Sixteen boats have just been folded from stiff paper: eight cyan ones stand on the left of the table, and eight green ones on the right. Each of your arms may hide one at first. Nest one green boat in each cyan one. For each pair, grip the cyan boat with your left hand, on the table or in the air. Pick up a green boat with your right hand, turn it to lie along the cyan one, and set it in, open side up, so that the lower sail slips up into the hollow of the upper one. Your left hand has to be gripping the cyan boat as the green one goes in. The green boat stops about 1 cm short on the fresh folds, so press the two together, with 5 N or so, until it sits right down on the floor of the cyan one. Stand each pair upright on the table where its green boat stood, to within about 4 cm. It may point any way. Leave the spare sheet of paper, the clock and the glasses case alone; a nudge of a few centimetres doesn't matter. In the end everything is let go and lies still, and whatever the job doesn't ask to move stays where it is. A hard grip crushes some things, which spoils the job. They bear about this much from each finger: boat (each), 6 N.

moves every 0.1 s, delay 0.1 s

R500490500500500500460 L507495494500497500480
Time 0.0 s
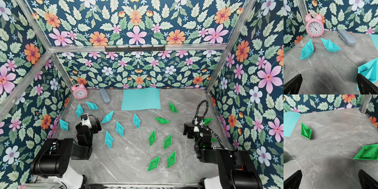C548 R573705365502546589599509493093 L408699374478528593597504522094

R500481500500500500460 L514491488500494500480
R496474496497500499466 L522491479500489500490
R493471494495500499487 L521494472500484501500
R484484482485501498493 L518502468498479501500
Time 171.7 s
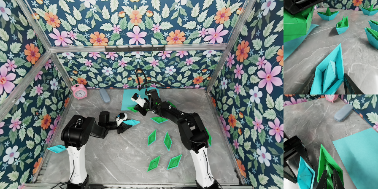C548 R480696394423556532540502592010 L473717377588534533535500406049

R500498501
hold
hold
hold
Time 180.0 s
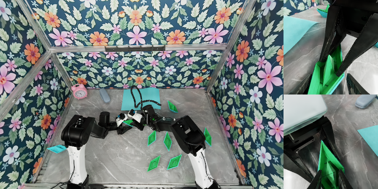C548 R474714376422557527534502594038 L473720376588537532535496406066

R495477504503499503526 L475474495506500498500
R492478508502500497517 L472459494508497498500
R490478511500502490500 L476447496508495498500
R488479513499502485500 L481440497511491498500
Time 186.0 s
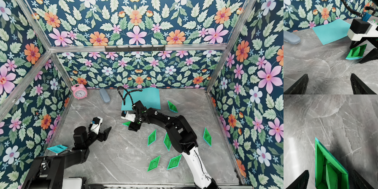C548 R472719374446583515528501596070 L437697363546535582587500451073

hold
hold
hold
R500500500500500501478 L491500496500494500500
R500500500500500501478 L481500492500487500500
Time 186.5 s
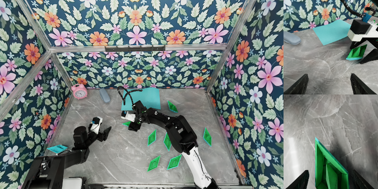C548 R472719374446583515528501596065 L437696363546534582587500451073

R500500500500500500488 L470501488499480500500
L462501488499475499500
R500495500 L458504488498472499500
R501490500 L457509486496471499500
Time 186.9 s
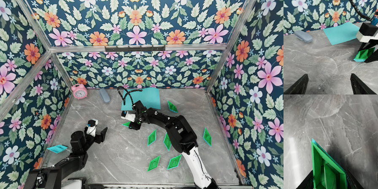C548 R472719374445582515527501596049 L430694360531531590594501467073

R505477501501502500500 L456511485495470499500
R509465501 L454512484494469499500
R517455502501505501500 L453513483494469498500
R524450504501508501500 L453515482494469498500
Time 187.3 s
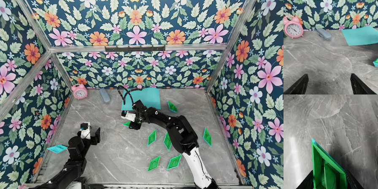C548 R473716374446583514528501596049 L418693356506529596600500494073

R534455506501512500500 L453516480493469498500
R541467503499513499500 L454515480493469499500
R547482500497515497500 L454513479494468499500
R549489500497516497500 L454514478494468499500
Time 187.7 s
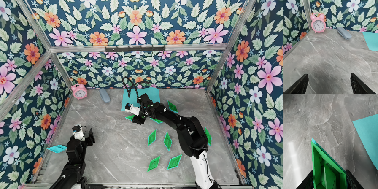C548 R481700376444580522536500593049 L406693352479530593597499522073

R550492502497517497500 L453514477494468499500
R550491503499517498500 L453512476495468499500
R549491505500517498500 L454510476496469499500
R549492505500517498500 L456508477496469499500
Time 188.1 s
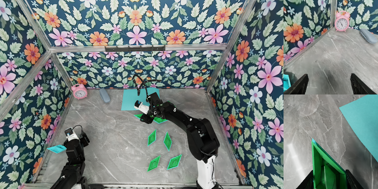C548 R494698376449582526548502588049 L394694348456531584588498547073

R548493507501517499500 L456506478497469499500
R548495507501517499500 L457503480498469500500
R549497507502518499500 L457502480499469500500
R548497507502518499500 L458500481501470501500
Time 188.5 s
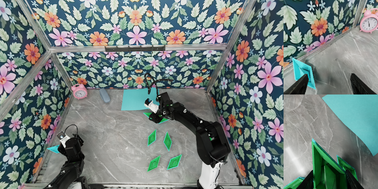C548 R511696377455583534563503578049 L380698341432536564568500573073

R548497507502517499500 L459501482502471502500
R549497507502517499500 L460503483503472502500
R538497506502514499500 L470502488503478502500
R538498505502514498500 L479502492504484502500
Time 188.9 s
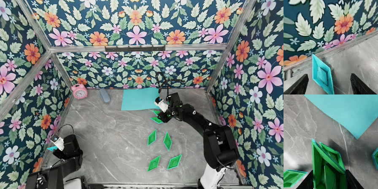C548 R525696378461583540575503566049 L369702335417538542546502589073

R540498505502515499500 L486502496504489503500
R546499505502516499500 L488507497502491502500
R550498506502517498500 L491504498501493502500
R549498506502517498500 L493499498502495502500
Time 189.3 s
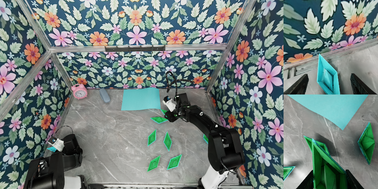C548 R537696380467583545583503556049 L365705334413537534537501593073

R548498505502517498500 L495496499502496502500
R549499504501517499500 L496498499500497501500
R549499503501517499500 L496500498499497501500
R549500503501517498500 L497501498498498501500
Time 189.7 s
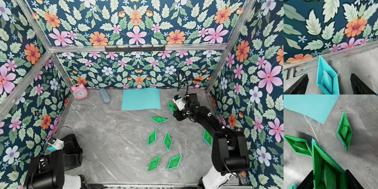C548 R552696381475583550591502542049 L364704334412535534535499594073

R548501503501517498500 L497501498
R548501503501517498500 L498500499
R549503503501517498500
R549505502501517498500
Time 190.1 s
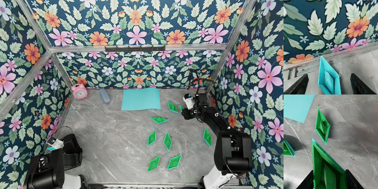C548 R566696383483583554596502526049 L364704334412534532534499594073

R548509502501516498500
R548513502500516498500
R547518502499516498500
R547523503499516499500
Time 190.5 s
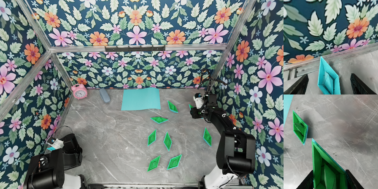C548 R581696383492582557599501511049 L364704334411534532533499594073

R544529502498516499500
R542533502499515499500
R536536501499513498500
R529536501499511498500
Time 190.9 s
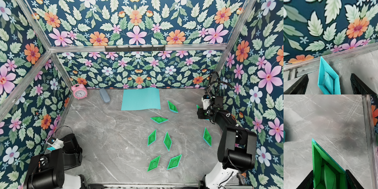C548 R593702384500582557600502497049 L364704334411534532534500594073

R523532501499509498500
R518527502500507498500
R514524501500506498500
R512523499500505498500
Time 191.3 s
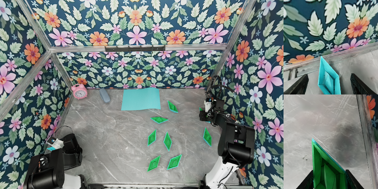C548 R599710385504582557600502491049 L364704334411534532534500594073

R510522498499504499500
R509519497499504499500
R509518497499504499500
R507518496499504499500
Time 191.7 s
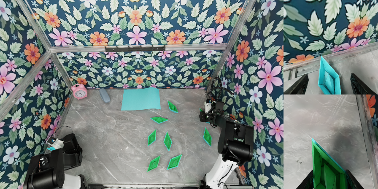C548 R600714386505582557599502490049 L364704334411534531534500594073

R507520496498503499500
R506520495498503499500
R506517495498503499500
R506514495498503499500
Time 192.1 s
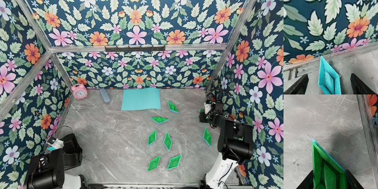C548 R600716386505582558599502489049 L364704334411534531534500594073

R506512495498503499500
R506512495498503499500
R506512495498503499500
R505512494497503499500
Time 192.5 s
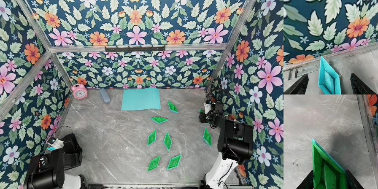C548 R600716386505581558599502489049 L364704334411534531534500594073

R504511495497503499500
R503506496
R502503498
R501503498
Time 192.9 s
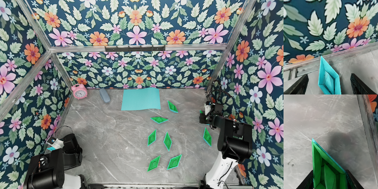C548 R601719385507582557599501487049 L364704334411534531534500594073

R500503498
R500503498
R500503498
R500503498
R500503498
R500502498
R500503498
R500502498
R499497498499500500520 L500509500500500500493
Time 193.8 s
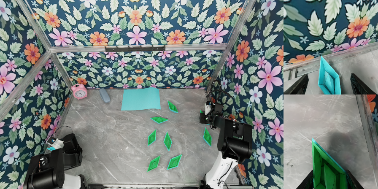C548 R601719385507582557599501487049 L364704334411534531534500594073

R500491498499500500520 L499518499500499500493
R499482499500499500511 L499527499501499500495
R498472502 L498525500504499501500
R494457502505495500500 L498514503508499502500
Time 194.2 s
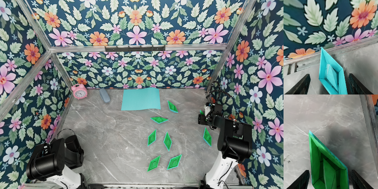C548 R601721382507585552599501486068 L364714332412539528533507594067

R490443502508491500500 L497504507510499503500
R482436499510484500500 L497493508511500504500
R474439494511479501500 L497491507510500503500
R466451487510474502500 L498490505508500503500
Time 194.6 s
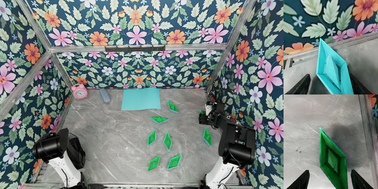C548 R600714380505585552599501490068 L364719332412538529533506594067

R460462480509471503500 L499493503505500502500
R457471476508469504500 L500496501503500501500
R456473476508468505500 L500497501
R455474477509468505500
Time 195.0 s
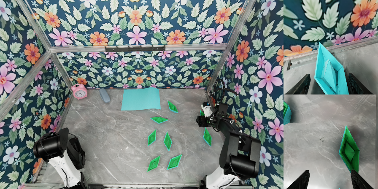C548 R590705373488582555599504516068 L363717333411535531533501594067

R454474476509467505500
R453476475509467506500
R452477474509467506500
R452479473509467507500
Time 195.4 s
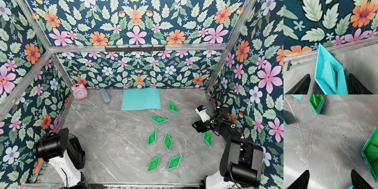C548 R579702365470580552591507541068 L363717333411534531533500594067

R451480471509467508500
R450481471508466508500
R448481470508466509500
R449482469507466509500
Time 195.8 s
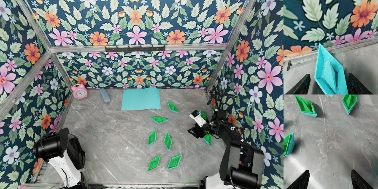C548 R569702357453577543575511565068 L363717333411534531533500594067

R449482467507467510500
R450482466506467510500
R451483465505468510500
R452483465504468511500
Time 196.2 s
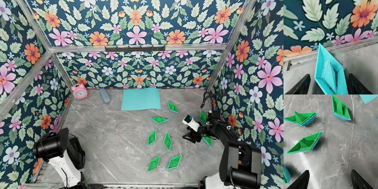C548 R557701349438574527552513584068 L363717333411534531533500594067

R453484465503469511500
R454484466502469512500
R455483467501470512500
R456481468501471512500
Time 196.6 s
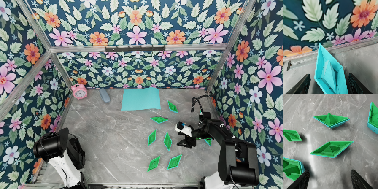C548 R544702339429570506524516596068 L363717333411534531533500594067

R457481468500471511500
R457482467499472511500
R458483467498473511500
R459484466497473511500
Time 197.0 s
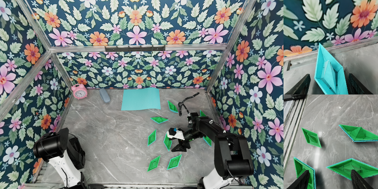C548 R532702330427566483493518598068 L363717333411534531533500594067

R460485466497474511500
R460487467496474511500
R463488468496476510500
R472487477496483509500
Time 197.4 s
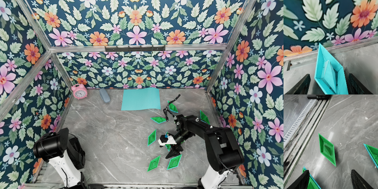C548 R521703321433562460464521591068 L363717333411535531533500594067

R476488481496486508500
R479489483496488507500
R478491483496488507500
R481490483496490507500
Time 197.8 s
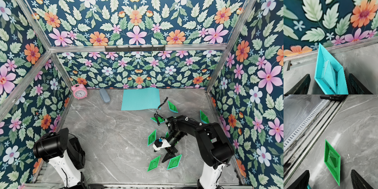C548 R515705316438560449451521584068 L363717333411535531533500594067

R485490487496493506500
R487490490496496506500
R488491491496497505500
R488492492496497505500
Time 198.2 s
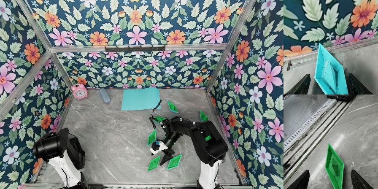C548 R512707313443558442443522579068 L363717333411535531533500594067

R488492493497497506500
R489492495498498506500
R489492496498499506500
R490490497498499506500
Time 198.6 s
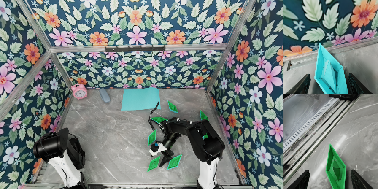C548 R511709311445557439440524577068 L363717333411535531533500594067

R491489497498499506500
R491487497498500506500
R491485497499500506500
R491485497498500505500
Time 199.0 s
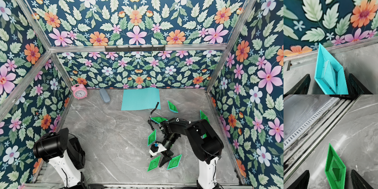C548 R511710311445557439440524576068 L363717333411535531533500594067

R491485497498500505500
R493486497498500504500
R496489497498500503500
R498492497
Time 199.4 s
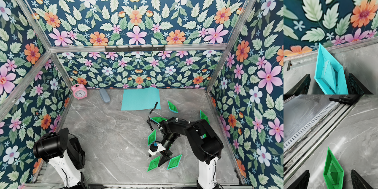C548 R509708311443554438439522576068 L363717333411535531533500594067

R499494499
R500496500
R500498501
hold
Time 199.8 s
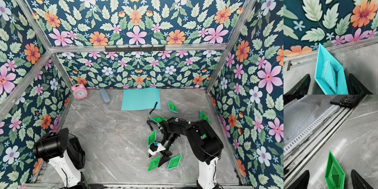C548 R509707310442553438439523576068 L363717333411535531533500594067

hold
hold
hold
R500506501501501500460
R500511501501501500460
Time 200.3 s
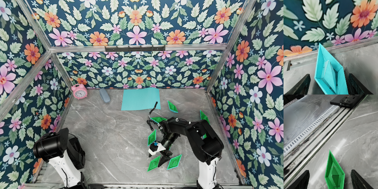C548 R509707311442553438439522576059 L363717333411535531533500594067

R500512500501501500471
R500515499500501499491
R500516499
R500517499
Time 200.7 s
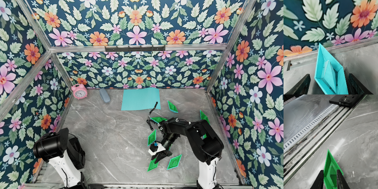C548 R508708311442554439438520576021 L363717333411535531533500594067

R501519498498502498500
R501518497497502498500
R502519496497501498500
R501519497497501498500
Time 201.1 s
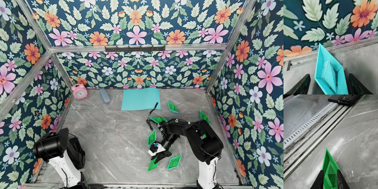C548 R508710311441554440439518577021 L363717333411535531533500594067

R501517497497501498500
R502514497497501498500
R502512497497501498500
R502511496496501497500
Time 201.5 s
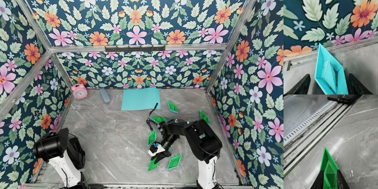C548 R508711312441554440439518577021 L363717333411535531533500594067

R502511496496501497500
R502511496496501497500
R502509496497501498500
R501505498
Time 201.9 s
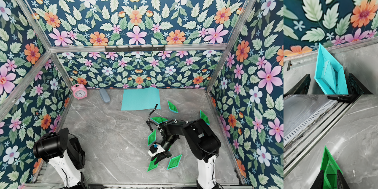C548 R508713311441554439439521577021 L363717333411535531533500594067

R500502499
hold
hold
hold
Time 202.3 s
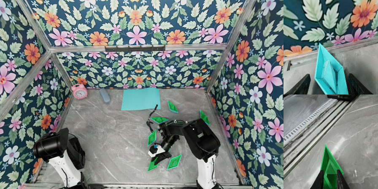C548 R508714311441554439440521577021 L363717333411535531533500594067

hold
R500500500500500500488 L500500500500500500481
R500501500500500500488 L500500500500500500481
R502504500501499499494 L500500500500500500490
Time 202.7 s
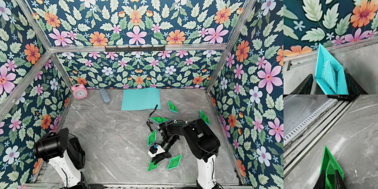C548 R508714311441554439440521577012 L363717333411535531533500594053

R503507501502498498500
R502501500501499499500 L501496500
R500495500500500500500 L501492500
R500488500 L506479503500504500500
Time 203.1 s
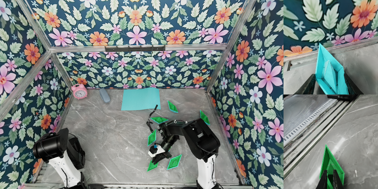C548 R508714311441554439440522577009 L363716333411534531533500594049

R501480500 L511472504499507499500
R501476500 L515472504497510499500
R501468500501502501500 L525481507493516498500
R501464501502503501500 L534493510487522497500
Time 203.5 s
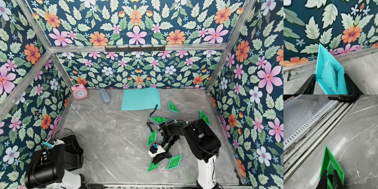C548 R509712310442553438440523577009 L365701336412527538537491592049

R503462499501504501500 L542501513486527497500
R505463497500506500500 L544504514487529498500
R504473498500505500500 L533513508487521498500
R506475495499507500500 L534515509487522498500
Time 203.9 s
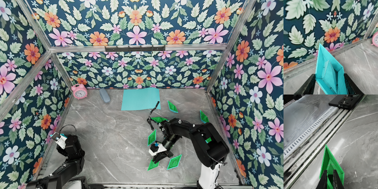C548 R509703309440554441442521579009 L377694340423527557558493581049

R509476492499509500500 L538512511489524499500
R509480494499508500500 L532509509492520499500
R509481495500511501500 L535507509494521500500
R510484494500513501500 L539510509493523500500
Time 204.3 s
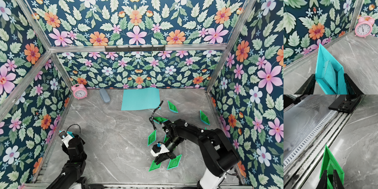C548 R511698306437554445447522582009 L386693343435530570573496569049

R509488495500511501500 L532510507494519500500
R506489499502511501500 L535507508495521500500
R505493501502511502500 L539508508495523500500
R505495501502509502500 L533508506495519501500
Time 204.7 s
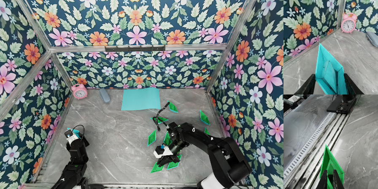C548 R514696303432554450456524586009 L396693345449531580584497554049

R504494503503509502500 L537507505496521501500
R503493504504509502500 L541507505496522501500
R503494503503507502500 L535507504496519501500
R502494504503506502500 L538508503496521501500
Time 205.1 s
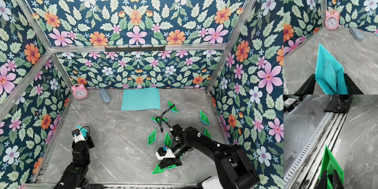C548 R516696301429554455462525589009 L407694347466532588593499536049

R501495505503505503500 L541506503497523501500
R501496504503504502500 L535506502498519500500
R500494505504503503500 L540505501498521500500
R499494507504503503500 L543505500498523500500
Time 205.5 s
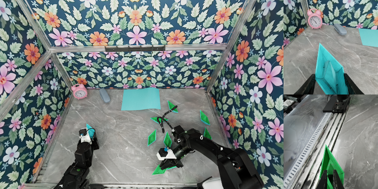C548 R517696300428554457465526590009 L418694347483533593598499519049

R499494506504502503500 L536504500499520501500
R500494506504502502500 L540503498499521501500
R500495505503501502500 L544502498500523501500
R499497503 L538500498500520500500
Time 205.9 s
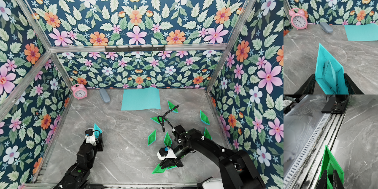C548 R517695301426554459466523591009 L428695347500534594600500501049

R499499502 L540499497501521500500
R499499502 L543497496501522499500
L538496497502520499500
L541496496502521499500
